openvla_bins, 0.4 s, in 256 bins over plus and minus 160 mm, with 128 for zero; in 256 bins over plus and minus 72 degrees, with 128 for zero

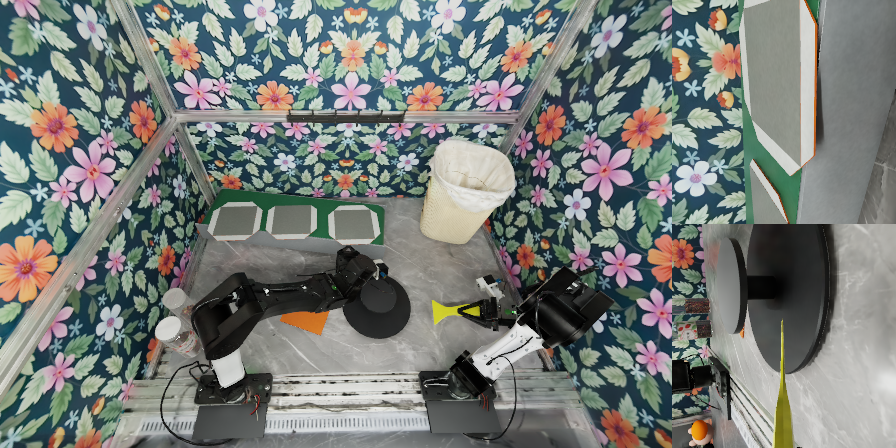R 367 255 815, -88 6 48, 42 58 70, 7. L 39 94 873, 8 -44 90, -4 90 44, 44. Camera 898, 1 -64 -77

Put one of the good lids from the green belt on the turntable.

128 128 128 128 128 128 0 129 125 144 142 132 125 123
